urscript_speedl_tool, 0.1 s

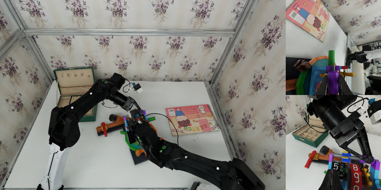R -47 667 399, -49 35 80, 86 6 50, 0. L -6 692 484, 84 46 -27, 22 -76 -61, 17. Camera 867, 1 76 65, 100 -2 0

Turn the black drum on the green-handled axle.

speedl(in_tool([-0.018, -0.007, -0.016, 0.00, 0.00, 0.00]), a=5) # right
rq_move(255) # right
speedl(in_tool([0.000, 0.000, 0.000, 0.00, 0.00, 0.00]), a=5) # left
rq_move(255) # left
